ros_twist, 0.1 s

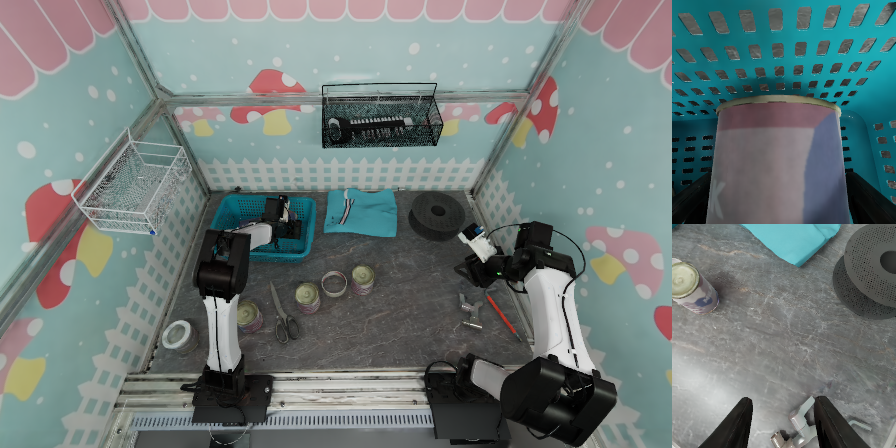R 266 -317 208, 51 36 -78, 57 -82 0, 41. L 530 219 33, 63 -9 -77, -13 -99 0, 92. Camera -118 42 881, 62 -1 -79, -1 -100 1

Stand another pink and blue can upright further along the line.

right_twist: {linear: {x: 0.000, y: 0.000, z: 0.000}, angular: {x: 0.00, y: 0.00, z: 0.00}}
right_gripper: {position: 0.042}
left_twist: {linear: {x: 0.000, y: 0.000, z: 0.000}, angular: {x: 0.00, y: 0.00, z: 0.00}}
left_gripper: {position: 0.092}
